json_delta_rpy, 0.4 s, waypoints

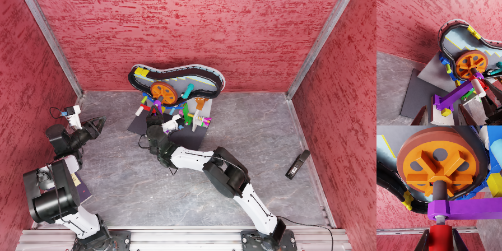R 469 137 200, 99 14 1, 1 4 -100, 24. L 419 346 202, 84 -54 -9, -36 -67 65, 35. Camera -132 21 962, 57 -3 -82, -1 -100 3

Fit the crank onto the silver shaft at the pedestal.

{"right": {"position": {"x": 12.8, "y": -12.3, "z": -1.0}, "rotation": {"roll": -0.5, "pitch": 0.2, "yaw": -1.9}, "grip": 0.00}, "left": {"position": {"x": 0.1, "y": 0.0, "z": 0.1}, "rotation": {"roll": 0.1, "pitch": -0.1, "yaw": 0.0}}}
